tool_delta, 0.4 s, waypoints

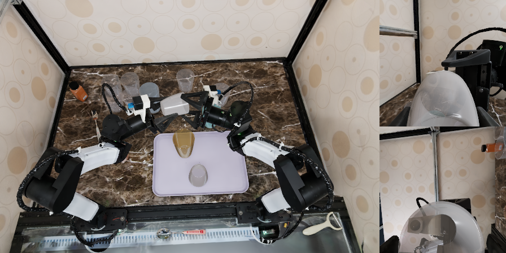R -29 661 418, -94 -10 31, -12 99 -5, 93. L -74 657 409, 90 -22 37, 38 -1 -92, 66. Camera 942, -1 89 46, 100 1 0

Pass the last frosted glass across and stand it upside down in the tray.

R522529503486500486501 L498512461498485497459
